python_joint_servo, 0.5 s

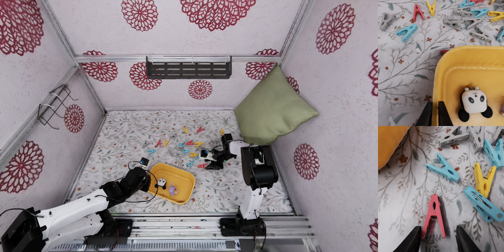R joints 5 108 58 -36 -40 -81, 311 -167 19, 1 64 -77, 100 -2 0, 44. L joints -45 57 23 -15 -17 -20, 220 152 70, 65 -23 -72, -34 -94 0, 7. Camera -127 -61 883, 64 0 -77, -1 -100 0
right.servo_j([0.093, 1.880, 1.015, -0.624, -0.694, -1.419])
right.gripper.move(0.044)
left.servo_j([-0.791, 1.001, 0.394, -0.270, -0.302, -0.347])
left.gripper.move(0.007)

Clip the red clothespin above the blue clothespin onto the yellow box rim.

right.servo_j([0.096, 1.902, 1.021, -0.633, -0.724, -1.436])
left.gripper.move(0.002)
